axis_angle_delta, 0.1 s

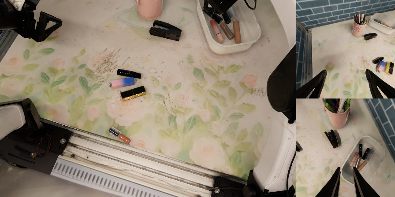R 448 -74 175, 31 33 -89, 87 -47 13, 31. L 268 336 187, 73 -27 -63, -34 -94 1, 92. Camera -94 -62 694, 39 12 -91, 30 -96 0

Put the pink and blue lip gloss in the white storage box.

right position: -7.8 5.5 -1.1; rotation: -0.05 0.28 0.96 19.3; gripper: 2.9
left position: 0.0 0.0 0.0; rotation: -0.71 0.69 -0.14 0.1; gripper: 9.2
